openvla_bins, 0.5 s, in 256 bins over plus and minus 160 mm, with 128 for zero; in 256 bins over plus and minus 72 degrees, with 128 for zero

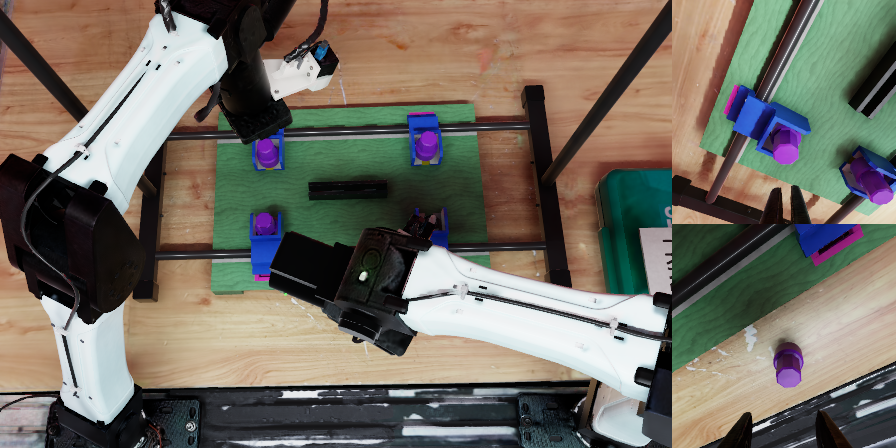R 47 113 750, 5 27 96, 86 47 -18, 42. L -99 -125 800, 5 30 95, 50 82 -28, 3. Camera 846, -3 -32 -95

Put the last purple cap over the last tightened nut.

128 128 128 128 128 128 113 128 128 128 128 128 128 9
